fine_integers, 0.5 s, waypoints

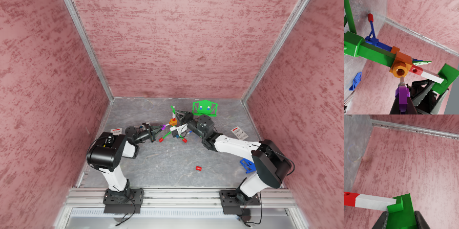R 370 31 268, 70 71 -5, -8 14 99, 33. L 340 123 170, 51 -86 0, 36 22 91, 7. Camera -120 75 863, 63 -2 -78, 0 -100 3
36970,3124,26774,5855,18196,16272,3256,34018,12258,16970,13890,7256,777,651

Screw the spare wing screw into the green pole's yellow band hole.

36939,3143,26677,5779,18153,16244,2592,34172,12120,16717,13811,7419,700,0
